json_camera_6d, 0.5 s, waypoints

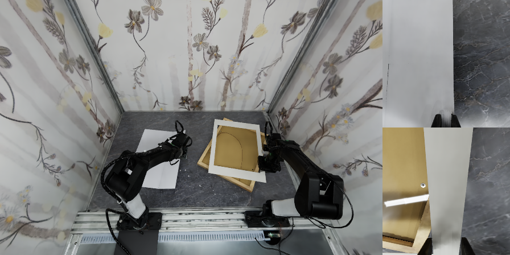R 391 232 848, 0 64 77, 98 15 -12, 24. L -69 151 935, 5 18 98, 99 10 -7, 8. Camera 880, 1 -64 -77
{"right": {"position": [0.391, 0.232, 0.848], "rotation": [0.187, -0.758, 0.626, 0.982, 0.146, -0.116], "gripper": 0.024}, "left": {"position": [-0.069, 0.151, 0.935], "rotation": [0.110, -0.978, 0.178, 0.992, 0.098, -0.073], "gripper": 0.008}}

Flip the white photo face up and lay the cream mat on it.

{"right": {"position": [0.390, 0.232, 0.848], "rotation": [0.185, -0.758, 0.625, 0.983, 0.145, -0.115], "gripper": 0.020}, "left": {"position": [-0.059, 0.129, 0.867], "rotation": [0.171, -0.971, 0.168, 0.982, 0.153, -0.115], "gripper": 0.000}}
